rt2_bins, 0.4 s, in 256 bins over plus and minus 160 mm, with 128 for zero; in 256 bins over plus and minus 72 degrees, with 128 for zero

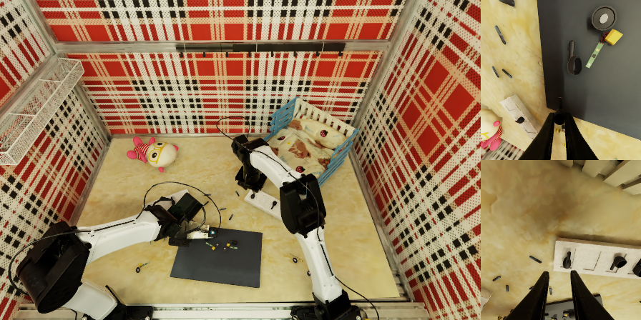R 422 -94 59, 7 -1 -100, -44 -90 -2, 30. L 258 129 45, 34 -5 -94, -94 10 -34, 14. Camera -118 -56 885, 64 0 -77, 0 -100 0

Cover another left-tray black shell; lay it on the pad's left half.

0 129 128 129 128 128 128 170 127 129 128 128 128 128 230
